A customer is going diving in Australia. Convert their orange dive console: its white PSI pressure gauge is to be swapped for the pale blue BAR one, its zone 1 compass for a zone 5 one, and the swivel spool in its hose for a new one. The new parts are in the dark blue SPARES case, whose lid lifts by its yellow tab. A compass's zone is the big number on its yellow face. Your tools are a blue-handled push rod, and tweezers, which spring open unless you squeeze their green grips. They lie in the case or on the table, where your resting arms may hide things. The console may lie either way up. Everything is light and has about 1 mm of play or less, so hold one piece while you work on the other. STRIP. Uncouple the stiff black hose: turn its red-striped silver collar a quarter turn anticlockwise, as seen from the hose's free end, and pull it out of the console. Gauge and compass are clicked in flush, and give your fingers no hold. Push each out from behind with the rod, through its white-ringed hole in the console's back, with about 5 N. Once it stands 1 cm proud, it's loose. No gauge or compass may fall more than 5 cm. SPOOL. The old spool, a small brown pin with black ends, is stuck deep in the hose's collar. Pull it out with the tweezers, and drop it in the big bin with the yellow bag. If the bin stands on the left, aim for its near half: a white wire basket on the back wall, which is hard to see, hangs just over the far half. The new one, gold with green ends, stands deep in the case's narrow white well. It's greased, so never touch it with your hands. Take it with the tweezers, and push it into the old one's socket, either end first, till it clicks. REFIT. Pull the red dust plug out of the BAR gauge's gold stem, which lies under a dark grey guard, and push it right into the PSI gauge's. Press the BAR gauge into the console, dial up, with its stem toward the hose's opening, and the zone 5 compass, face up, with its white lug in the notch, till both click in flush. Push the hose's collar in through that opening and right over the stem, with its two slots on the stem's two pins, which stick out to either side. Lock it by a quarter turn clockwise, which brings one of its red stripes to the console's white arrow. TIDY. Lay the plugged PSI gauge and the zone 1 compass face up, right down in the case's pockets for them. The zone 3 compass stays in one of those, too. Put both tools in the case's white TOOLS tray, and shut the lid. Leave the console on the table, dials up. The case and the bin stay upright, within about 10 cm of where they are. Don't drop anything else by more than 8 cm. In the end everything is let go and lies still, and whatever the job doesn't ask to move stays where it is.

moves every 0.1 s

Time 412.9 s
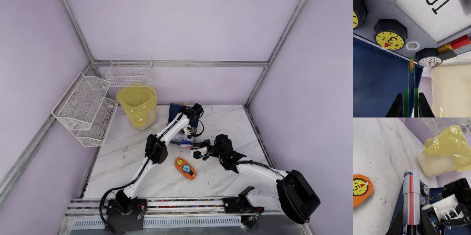C551 R528687352418538542501426568020 L512696402470580551413500450015

L499494499
L499497499
hold
L499504499
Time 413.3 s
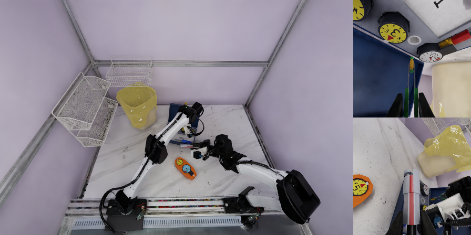C551 R528687352418538542501426568020 L512693402471580552413501450015

L499506499
L499505499
L500506500
L500506500
L500506500
L500506500
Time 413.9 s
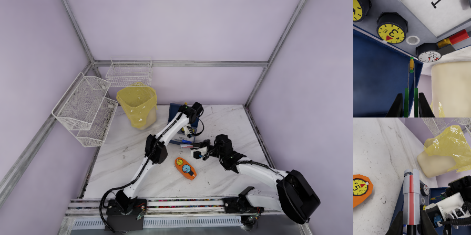C551 R528687352418538542501426568020 L512693402471580552413501450015

L496499495500500493500
L492491491501501485500
L492477488503501476500
L497456498509499468500
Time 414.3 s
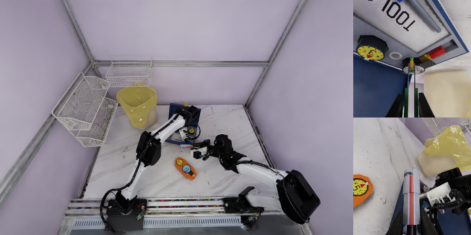C551 R528687352418538542501426568020 L506696395476585547413503450015

L500454503511499465500
L501464500508500466500
L502474495506501468500
L503475495505501468500
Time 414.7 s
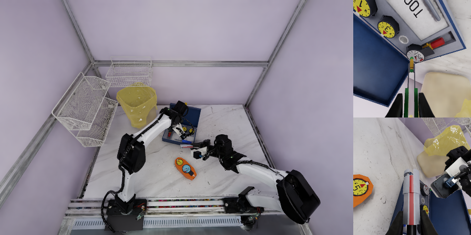C551 R528687352418538542501426568020 L501686391498586551418528450015

L503473492506502467500
L503471491507502466500
L502472488508503466500
L503474486508503466500
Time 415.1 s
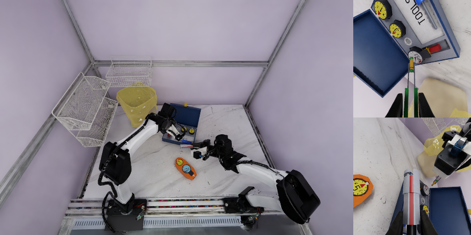C551 R528687352418538542501426568020 L497683385519582553429549450015

L504477484509505467500
L504478482510505467500
L504480479511506467500
L504479477512507467500
